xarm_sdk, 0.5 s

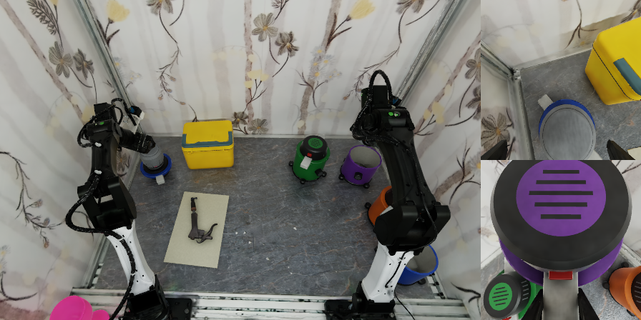R 474 -363 315, 56 -38 -74, -66 -74 -13, 30. L 538 441 207, 60 -17 -78, -31 -95 -4, 99. Camera -133 39 920, 63 2 -77, 2 -100 -1
right.set_servo_cartesian([474.0, -363.2, 314.7, -170.2, -41.5, -48.5])
right.set_gripper_position(256)
left.set_servo_cartesian([538.1, 441.5, 206.5, -177.1, -38.6, -20.2])
left.set_gripper_position(847)

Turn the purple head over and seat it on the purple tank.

right.set_servo_cartesian([476.8, -384.4, 291.0, -180.2, -37.4, -41.5])
right.set_gripper_position(104)
left.set_servo_cartesian([530.1, 435.2, 182.7, -180.5, -35.3, -19.3])
left.set_gripper_position(850)
